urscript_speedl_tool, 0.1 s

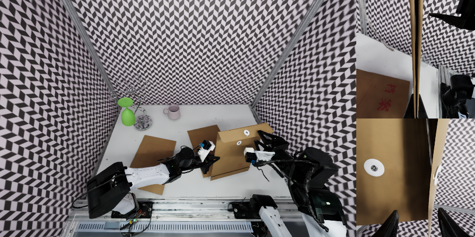R 338 471 271, -23 25 94, -6 -97 24, 53. L 182 595 233, 97 14 22, 25 -34 -91, 2. Camera 798, -1 78 63, 100 1 0

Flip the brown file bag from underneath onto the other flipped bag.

speedl(in_tool([-0.003, -0.050, 0.028, 0.01, -0.03, 0.01]), a=5) # right
rq_move(114) # right
speedl(in_tool([0.000, 0.000, 0.000, 0.00, 0.00, 0.00]), a=5) # left
rq_move(255) # left
